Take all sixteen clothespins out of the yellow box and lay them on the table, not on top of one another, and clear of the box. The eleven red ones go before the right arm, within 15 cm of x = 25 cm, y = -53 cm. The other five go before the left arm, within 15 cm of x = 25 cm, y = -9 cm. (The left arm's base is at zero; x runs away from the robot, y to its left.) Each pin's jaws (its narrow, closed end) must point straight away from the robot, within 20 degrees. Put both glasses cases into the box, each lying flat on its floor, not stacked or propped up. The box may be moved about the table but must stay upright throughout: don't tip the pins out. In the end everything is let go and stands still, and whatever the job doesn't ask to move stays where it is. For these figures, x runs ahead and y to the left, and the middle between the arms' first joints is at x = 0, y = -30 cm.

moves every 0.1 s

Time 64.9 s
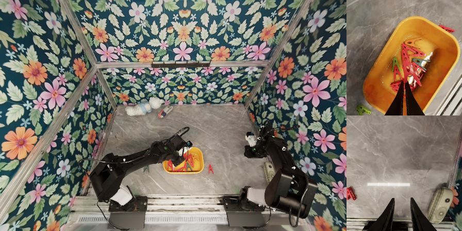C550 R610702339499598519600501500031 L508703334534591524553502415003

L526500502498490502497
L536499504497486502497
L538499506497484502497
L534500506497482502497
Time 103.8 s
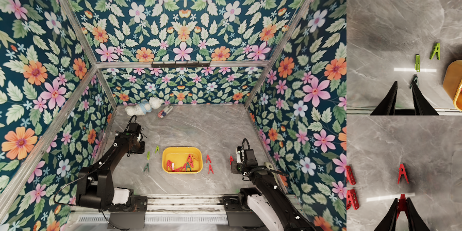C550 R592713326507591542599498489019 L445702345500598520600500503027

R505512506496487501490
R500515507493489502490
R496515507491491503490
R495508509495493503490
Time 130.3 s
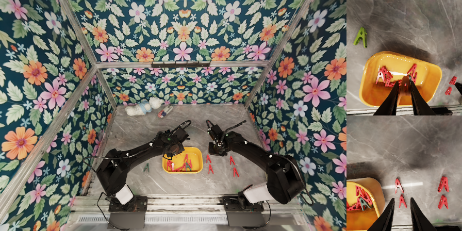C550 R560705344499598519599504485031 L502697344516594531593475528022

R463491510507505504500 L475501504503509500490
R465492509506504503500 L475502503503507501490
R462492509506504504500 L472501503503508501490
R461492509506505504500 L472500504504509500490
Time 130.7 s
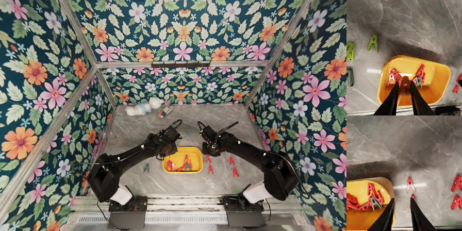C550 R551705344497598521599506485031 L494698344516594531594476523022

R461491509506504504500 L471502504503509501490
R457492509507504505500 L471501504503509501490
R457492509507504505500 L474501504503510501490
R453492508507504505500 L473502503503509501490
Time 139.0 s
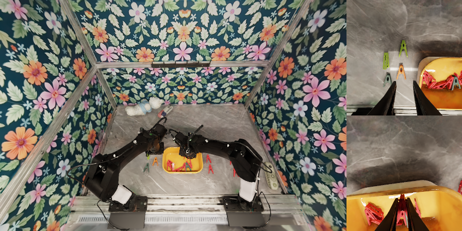C550 R519712347495596527598510482018 L472702344499598520600501501032

R501455498508500510490
R502468497505500507490
R503485496502500504490
R504493495
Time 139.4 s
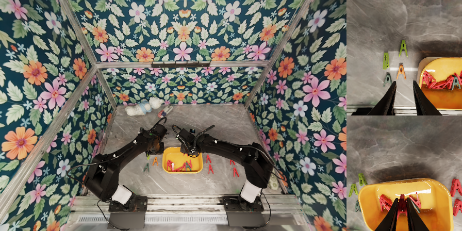C550 R518703348489594533597518483018 L472702344499598520600501501032

R503495496
R502494496
R501493497
R501493497
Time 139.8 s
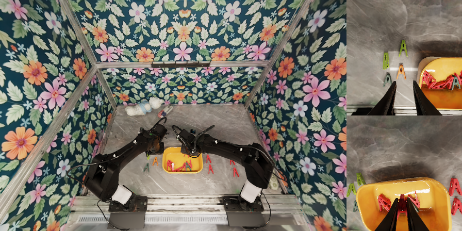C550 R519703347489594532597517483018 L472702344499598520600500501032

R501494498
R500496498
hold
hold
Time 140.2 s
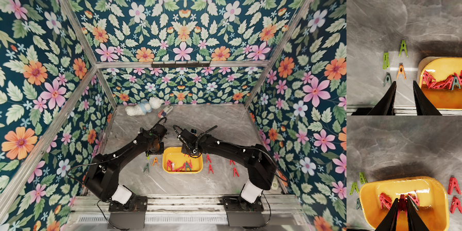C550 R519702347488594533597518483018 L472702344499598520600500501032

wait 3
R504494502 L494500500
R509488503500500499490 L489500500
R524488506500499498490 L479500500
R536489510500498497490 L471500499
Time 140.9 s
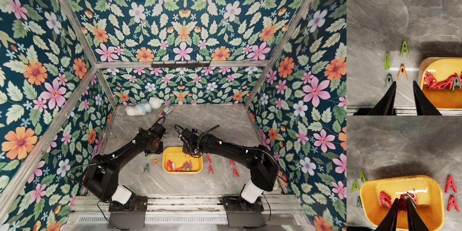C550 R522699347487594533597519484018 L469701345500598520600500501032

R542493512500497496490 L469501497
R544499511499496495490 L474503495
R543503509499494495490 L481504494
R540504508499494495490 L484505494
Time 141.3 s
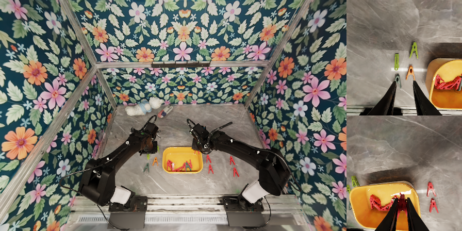C550 R534698350490594532597516484018 L463701345500598520600500502032

R541504509499494495490 L489504494
R540505510500494496490 L492504495
R536506509500494496490 L495504495
R535509510500494496490 L495504495
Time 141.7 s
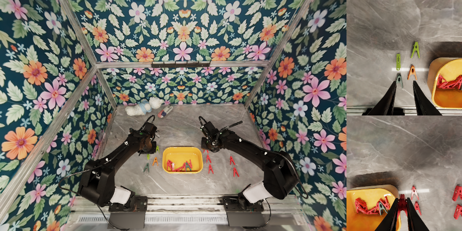C550 R550700352494595530599511487018 L461701345500598520600500501032

R534510512501493497490 L495504495
R531510512501494498490 L495504495
R533511512502494498490 L495503496
R533510514502493498490 L497501498
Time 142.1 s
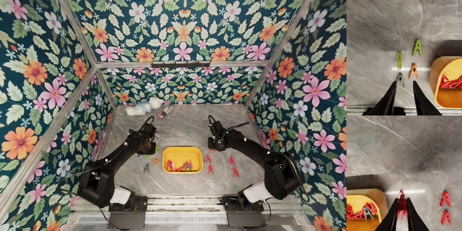C550 R561705355496596529599508489018 L460702344499598519600500501032

R528509512502494498490
R531509514502494498490
R532510514502493497490
R527509512502494498490
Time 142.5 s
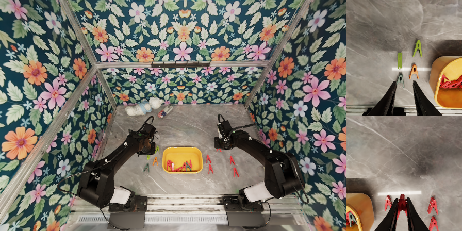C550 R570707357497595530600506492018 L460702344500598519600500501032

R532511512501494497490
R534513512501494497490
R529513511500494498490
R532516511499494497490
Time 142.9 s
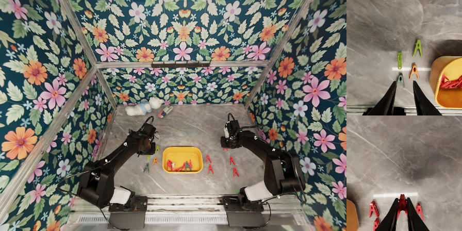C550 R583710360500595531600502494018 L460702344500598519600500501032

R530517511499493497490
R529518510499494498490
R521521508496495499490
R511523505495495500490
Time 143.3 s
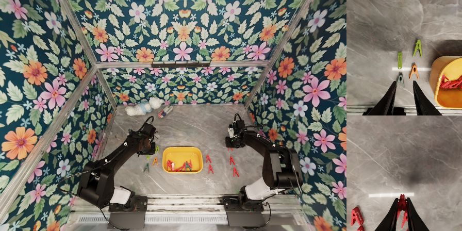C550 R592715362501596528600500497018 L460702344500598519600500501032

R505523504494496500490
R504518506495498500490
R503513507497498501490
R503508508
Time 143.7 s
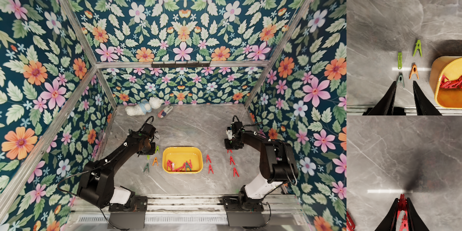C550 R592720361501598522600499500018 L460702344500598519600500501032

R503507508499500501490
R503508508498500501490
R503510507
R503511506497500501490
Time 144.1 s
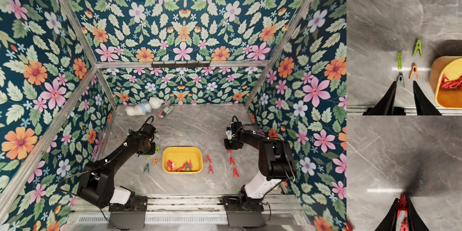C550 R592722361500598520600499501018 L460702344500598519600500501032

R503507506
R503505506
R503503506499500501518
R503503505499500501518
